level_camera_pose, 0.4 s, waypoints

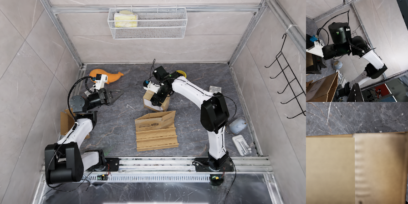R 19 806 504, -30 94 14, 46 1 89, 88. L -151 606 414, 94 -12 30, 1 -91 -41, 0. Camera 922, -1 86 51, 100 1 0
R505702376470594514546501589088 L462652354594488530501409459000

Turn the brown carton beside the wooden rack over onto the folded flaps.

R503690378462591518550503587080
